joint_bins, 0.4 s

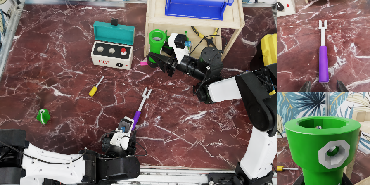R joints 21 113 45 70 -41 1, 401 -30 154, 47 88 0, 88 -47 -1, 40. L joints -84 85 20 14 -51 -44, 152 51 46, 80 -32 -51, -37 -93 0, 37. Camera -49 19 822, 41 0 -91, 2 -100 1

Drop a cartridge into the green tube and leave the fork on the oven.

128 128 128 128 128 128 0 144 141 131 149 139 143 104
